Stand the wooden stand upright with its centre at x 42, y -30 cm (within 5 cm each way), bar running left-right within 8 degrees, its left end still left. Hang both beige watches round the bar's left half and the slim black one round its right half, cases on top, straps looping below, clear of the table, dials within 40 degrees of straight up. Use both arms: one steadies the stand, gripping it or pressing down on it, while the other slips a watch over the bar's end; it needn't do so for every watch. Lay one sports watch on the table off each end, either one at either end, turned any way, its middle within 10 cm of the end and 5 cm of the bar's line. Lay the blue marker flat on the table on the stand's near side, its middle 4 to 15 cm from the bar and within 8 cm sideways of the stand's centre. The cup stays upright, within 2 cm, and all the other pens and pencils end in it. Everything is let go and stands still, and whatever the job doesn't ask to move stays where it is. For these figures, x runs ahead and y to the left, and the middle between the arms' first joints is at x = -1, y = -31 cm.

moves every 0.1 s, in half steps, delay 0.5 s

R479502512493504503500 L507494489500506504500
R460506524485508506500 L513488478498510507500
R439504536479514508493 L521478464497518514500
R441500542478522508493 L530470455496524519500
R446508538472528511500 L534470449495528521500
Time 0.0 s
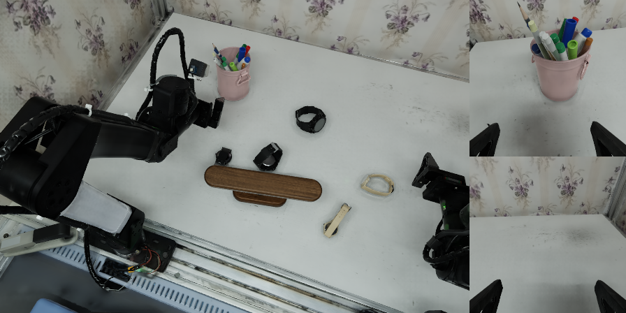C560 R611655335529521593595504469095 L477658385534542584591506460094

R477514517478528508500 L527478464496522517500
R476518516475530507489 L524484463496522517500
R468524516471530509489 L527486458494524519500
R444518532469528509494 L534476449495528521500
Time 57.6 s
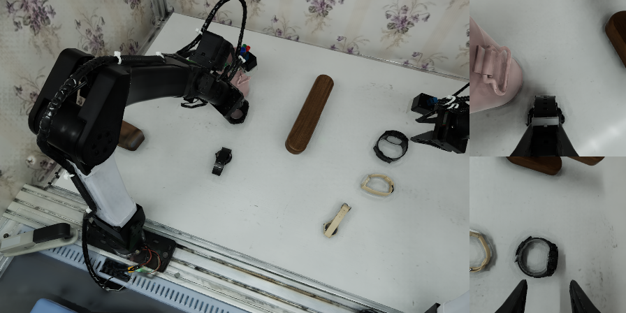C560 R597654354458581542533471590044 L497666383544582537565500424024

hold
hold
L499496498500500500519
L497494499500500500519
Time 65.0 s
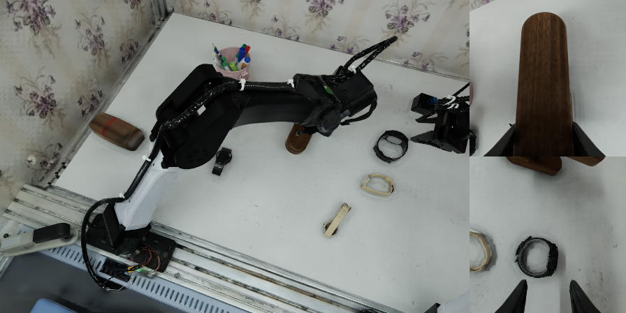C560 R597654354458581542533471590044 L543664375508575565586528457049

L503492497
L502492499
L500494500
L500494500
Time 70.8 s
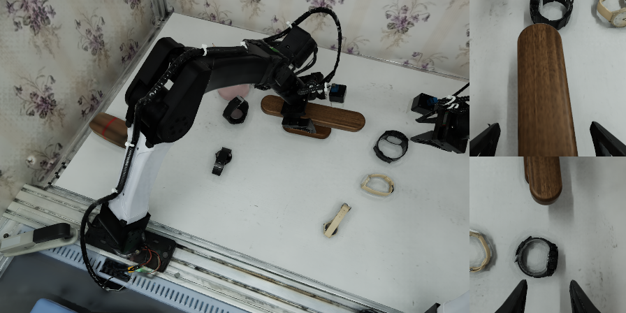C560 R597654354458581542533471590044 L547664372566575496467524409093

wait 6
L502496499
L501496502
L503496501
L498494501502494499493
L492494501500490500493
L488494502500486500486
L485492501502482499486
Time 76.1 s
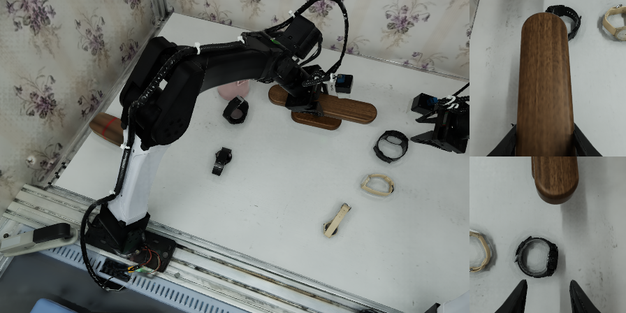C560 R597654354458581542533471590044 L549656373568573501471528409049

L500552489492506507490
L498548490492504507490
L497534493493504505490
L498512494
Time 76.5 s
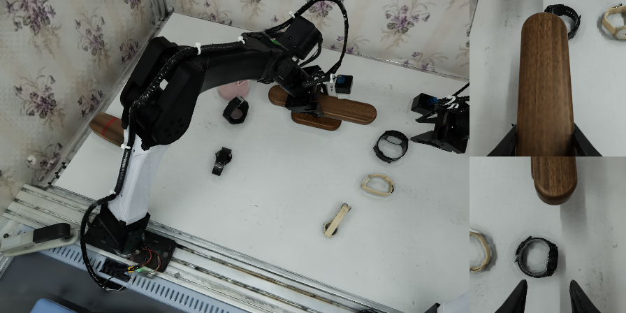C560 R597654354458581542533471590044 L549657373568573501471528409049

L499496498
L499494498
L500494500
L498496501
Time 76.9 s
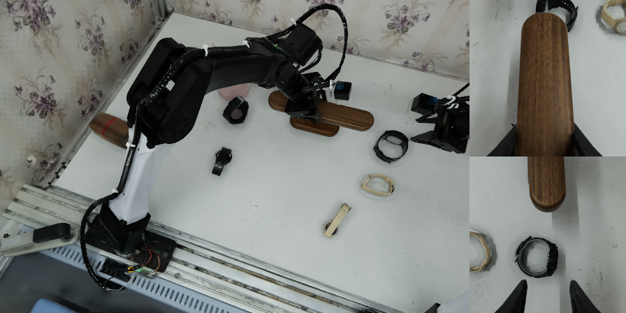C560 R597654354458581542533471590044 L549664372565576497468524408049

L498496501
L498496501
L498496501
L498496501
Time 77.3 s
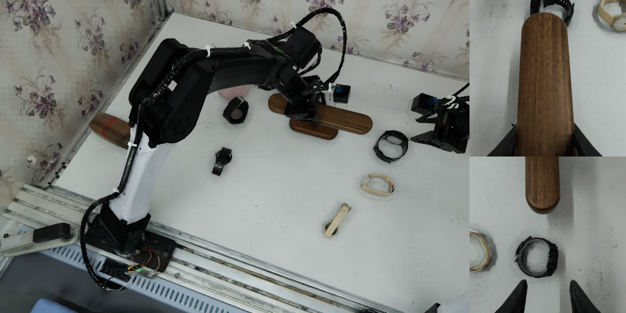C560 R597654354458581542533471590044 L549664371566575496467524408049

L498496501
L498496501
L500496500500500500505
L500498500
L501498502502500499514
hold
L501498502502498499496
L499500503503498501490
L497502503501498502495
L497502503
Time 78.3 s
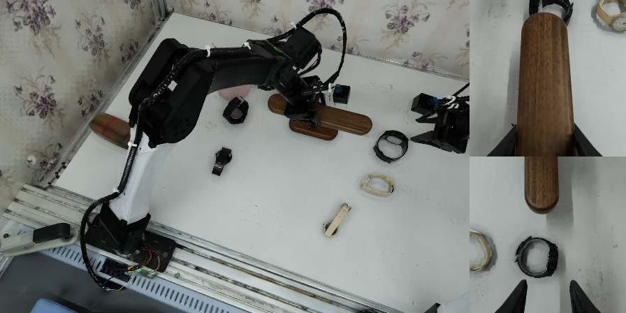C560 R597654354458581542533471590044 L549664371566575495467523408053

L496502501
hold
L496502501501498502540
L496502501501498502540
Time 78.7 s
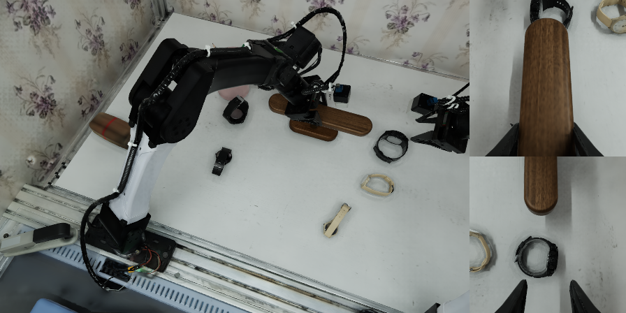C560 R597654354458581542533471590044 L549664371566575495467524409051

L496502501501498502523
hold
hold
hold
hold
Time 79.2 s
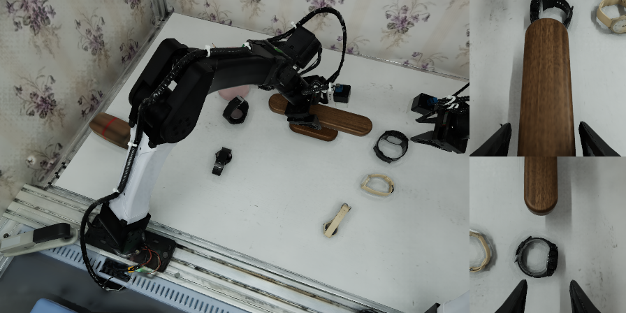C560 R597654354458581542533471590044 L549664371566575496467524409091

hold
L497504499
hold
hold
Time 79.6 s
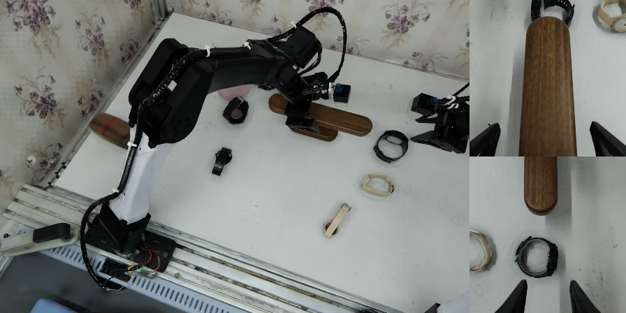C560 R597654354458581542533471590044 L549663372566575496468524409093

hold
R492496497498502505500 L497476493
R484494491493506509500 L495450487
R466486483484510521500 L488430481498496501500
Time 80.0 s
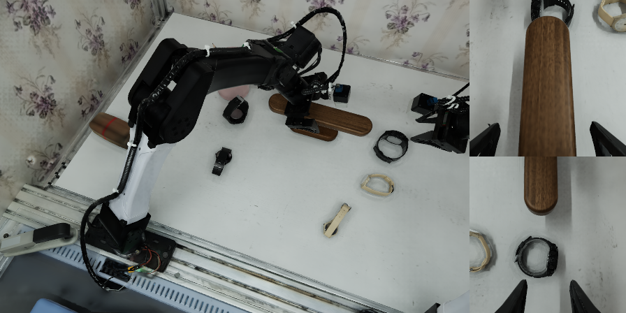C560 R597654354458581542533471590044 L549663371566575496468524408093

R451480473475514531500 L487418477498494501500
R437472468469516537500 L476436475495482504500
R426464468467518542500 L464462473490472508500
R423462467467520542507 L448494470485460512500
R425462464466520545507 L440518471482454515500
R425458464466520545508 L441526475482450515493
R424456462466520545500 L446518482485448512493
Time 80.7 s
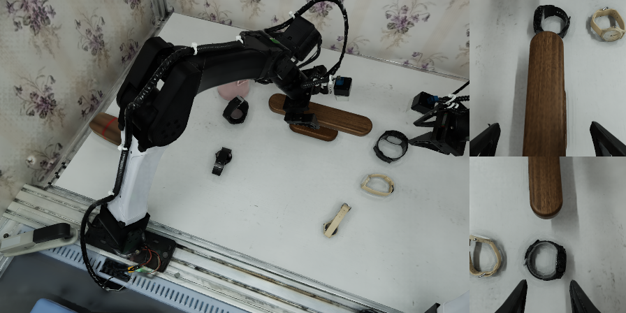C560 R592653350451580535542486590044 L546651368566575500472524407093

R421456461464520546506 L449512485486446509487
R421458459462520546500 L448508487486446509491
R422460457462520546506 L448510487486444509488
R422460459462520546500 L446512486487444511493
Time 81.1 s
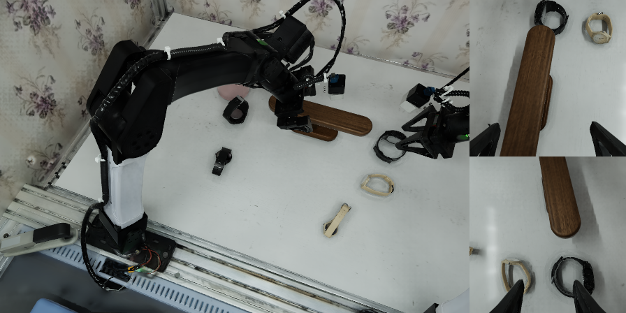C560 R584651347441576528550506587053 L536652362560580505488515402090

R425458460462520546506 L442516483485444512490
R426456462462520546500 L440518482485444512493
R426458464462520546505 L435520480484444515489
R426458464462520546500 L433522476482446515492
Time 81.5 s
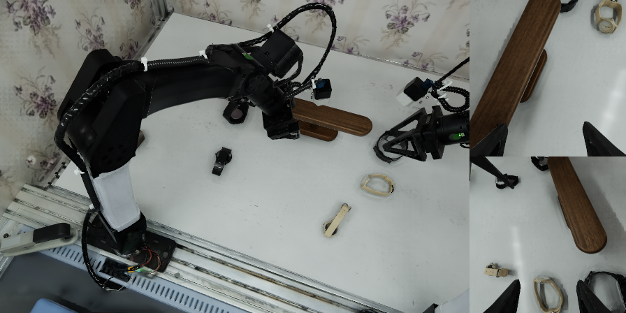C560 R574646342429567523554530579060 L527653358553584514513508401074

R428456467466520545500 L433522476483446517489
R430456473468522544500 L431524475483446517493
R431456477468522544500 L428524474481444518491
R435454480468520546500 L425524473481444518494
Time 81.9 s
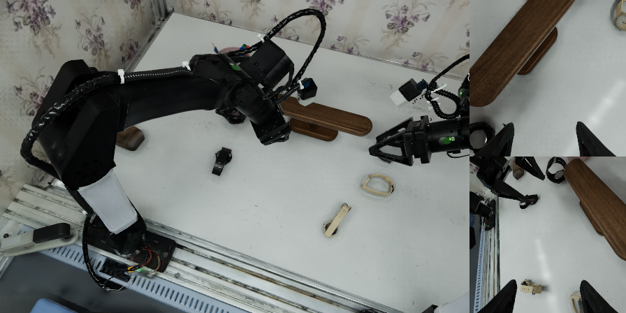C560 R564643336419556519552554566066 L519654354545587521538503408061

R444458487473518542500 L425524473481444518492
R452462492477514536500 L425524471482444520495
R468466501488510526500 L425524471482446520495
R482472509496506517500 L429522471484450519500
